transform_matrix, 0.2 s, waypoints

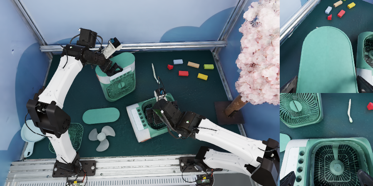R 233 -101 169, 68 25 -69, 29 -95 -5, 95. L 436 95 261, 36 -60 -71, -85 -52 1, 94. Camera -106 -4 894, 50 -2 -86, -4 -100 0
right matrix: 0.668 0.295 0.683 0.233 0.170 -0.954 0.245 -0.101 0.724 -0.048 -0.688 0.169; gripper: 0.095
left matrix: 0.376 -0.853 0.362 0.436 -0.607 -0.522 -0.599 0.095 0.700 0.006 -0.714 0.261; gripper: 0.094

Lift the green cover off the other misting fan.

right matrix: 0.664 0.305 0.683 0.233 0.175 -0.951 0.255 -0.101 0.727 -0.049 -0.685 0.169; gripper: 0.096
left matrix: 0.378 -0.853 0.360 0.434 -0.609 -0.522 -0.598 0.095 0.697 0.007 -0.717 0.261; gripper: 0.084
